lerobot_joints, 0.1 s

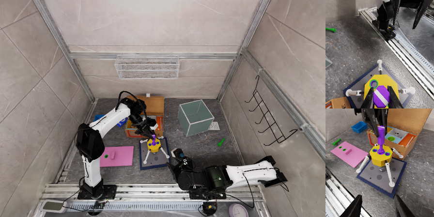R joints 97 38 38 -45 47 42, 98 -104 226, 67 56 -49, 60 -79 -9, 46. L joints -31 113 103 -85 54 90, 238 -1 225, -47 -67 -57, -85 53 8, 18. Camera -131 -48 905, 65 -1 -76, 0 -100 1
{"right_j1.pos": 96.9, "right_j2.pos": 37.9, "right_j3.pos": 38.2, "right_j4.pos": -45.1, "right_j5.pos": 46.7, "right_j6.pos": 41.8, "right_grip.pos": 49, "left_j1.pos": -31.0, "left_j2.pos": 113.0, "left_j3.pos": 103.3, "left_j4.pos": -84.5, "left_j5.pos": 54.4, "left_j6.pos": 90.1, "left_grip.pos": 19}

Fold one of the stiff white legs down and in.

{"right_j1.pos": 93.6, "right_j2.pos": 35.2, "right_j3.pos": 38.2, "right_j4.pos": -32.9, "right_j5.pos": 46.4, "right_j6.pos": 45.3, "right_grip.pos": 42, "left_j1.pos": -29.1, "left_j2.pos": 107.4, "left_j3.pos": 107.5, "left_j4.pos": -82.0, "left_j5.pos": 63.4, "left_j6.pos": 66.7, "left_grip.pos": 0}
